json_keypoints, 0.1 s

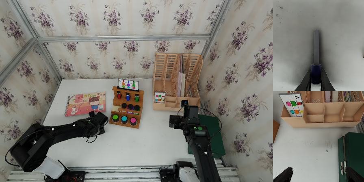R 253 -324 168, 64 -6 -77, -9 -100 0, 88. L 271 177 14, 41 13 -90, 30 -95 -1, 15. Camera -127 -76 873, 65 -1 -76, -2 -100 0
{"right": {"points": [176.7, -316.7, 260.4, 258.1, -269.7, 168.3, 248.3, -377.4, 168.1]}, "left": {"points": [221.3, 160.6, 122.3, 276.2, 160.0, 14.1, 265.7, 193.4, 14.3]}}

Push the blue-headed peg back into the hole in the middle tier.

{"right": {"points": [174.9, -327.0, 271.9, 256.6, -280.9, 179.3, 244.7, -389.2, 179.0]}, "left": {"points": [220.4, 160.5, 121.8, 271.9, 167.2, 13.1, 266.0, 186.3, 13.3]}}
